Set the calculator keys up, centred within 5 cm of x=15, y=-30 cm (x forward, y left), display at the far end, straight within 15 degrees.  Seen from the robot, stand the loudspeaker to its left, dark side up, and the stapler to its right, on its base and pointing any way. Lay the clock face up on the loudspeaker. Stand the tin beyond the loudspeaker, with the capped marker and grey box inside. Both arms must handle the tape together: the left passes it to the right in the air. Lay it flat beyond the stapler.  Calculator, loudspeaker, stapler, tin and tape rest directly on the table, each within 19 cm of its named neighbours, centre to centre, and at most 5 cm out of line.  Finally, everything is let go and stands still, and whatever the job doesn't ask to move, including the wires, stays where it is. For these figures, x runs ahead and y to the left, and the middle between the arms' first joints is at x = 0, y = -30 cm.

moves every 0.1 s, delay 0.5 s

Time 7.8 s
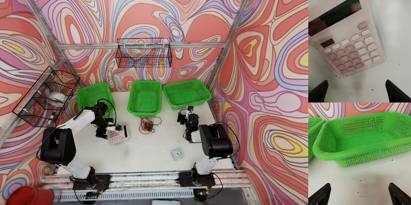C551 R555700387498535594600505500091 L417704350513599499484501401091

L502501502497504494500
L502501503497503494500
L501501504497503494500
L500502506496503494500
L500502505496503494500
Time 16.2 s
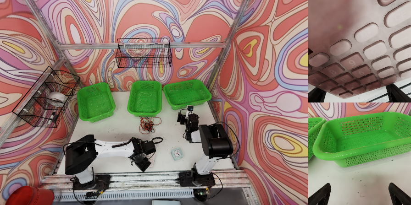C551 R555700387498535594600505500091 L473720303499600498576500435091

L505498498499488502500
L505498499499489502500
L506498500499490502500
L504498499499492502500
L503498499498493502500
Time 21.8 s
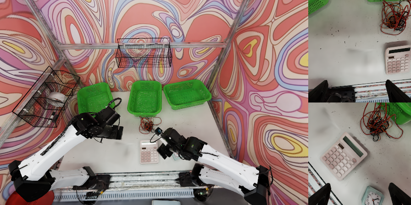C551 R509683320460582540565494576091 L439663328502593536600501491091

R481498469498488495500 L469469519515494501500
R479498466497487495500 L469467519516492502463
R479498467497487495500 L472467517516491502463
R479498468497487495500 L473469516515490503481
R478499467497487495500 L473471514515488503500
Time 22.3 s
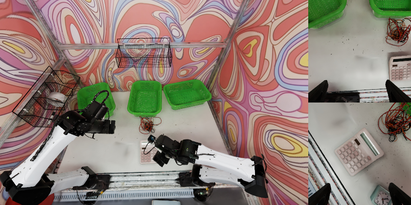C551 R501684309458586530550494586091 L429656334500590545600501499091

R478499465496486495500 L473473512515486504500
R478499464496486495500 L473474510514485505500
R478499464496485496500 L472473509514483504500
R478500463496485496500 L471473508515481504500
R479501463497484496500 L471476507513481505500
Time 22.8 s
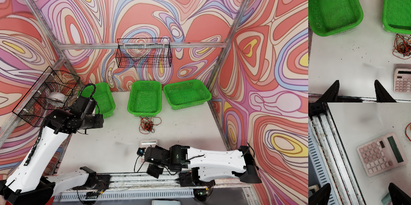C551 R492685296458589519532494595091 L419649338493585552599502511055

R478502462497484496500 L471478506512480505500
R478504461498484497500 L470477506512480505500
R477505461498484497500 L470477506512479505500
R485503473499489499500 L476482504510484504500
R485504473499490499500 L477482503510485505500
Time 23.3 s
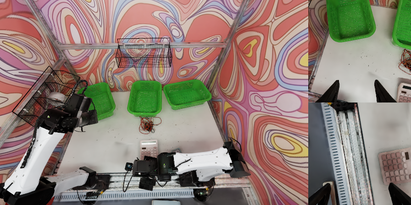C551 R481686280462592506510498599091 L411642340478578559596505528055

R485506470499490500500 L475482503510484505500
R480509463500487499500 L473479503511482505500
R484507470500490500500 L476481503510485505500
R484507471500490500500 L477481502510485505500
R483507469500490501500 L475481502510484505500
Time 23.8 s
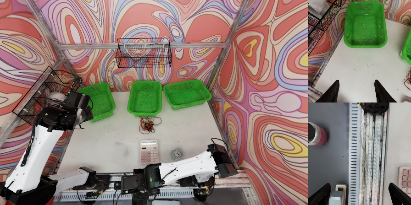C551 R474690268466594498494500600091 L404638342465573559589507545055

R479510463500488500500 L473479502510482505500
R484509470500490500500 L477482501509485505500
R484509471500490500500 L477482500509485505500
R485507472500490500500 L477482499509485505500
R484507469500490500500 L476481500509485505500
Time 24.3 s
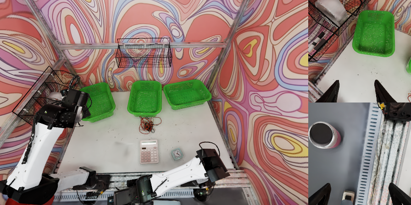C551 R469694256467594494481500598091 L398634343453567557581507558055

R487508472500490499500 L479482500509486505500
R491507478500492499500 L481485499508488505500
R493505483500493499500 L484486498507490505500
R495503485500494499500 L485487498506491505500
R496503487500495499500 L486487498506492504500
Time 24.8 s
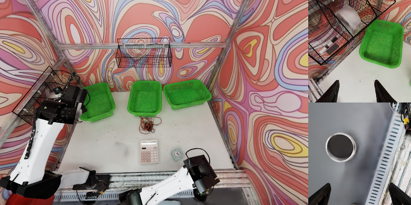C551 R461699242469594490468500595091 L391630344441562552569505572055

R496503488500495499500 L487488498506492504500
R497504489500496499500 L487488498506493504500
R497503489500496499500 L488488498506493504500
R497503488500495499500 L488488499505493504500
R497502490500496499500 L489489499505494504500
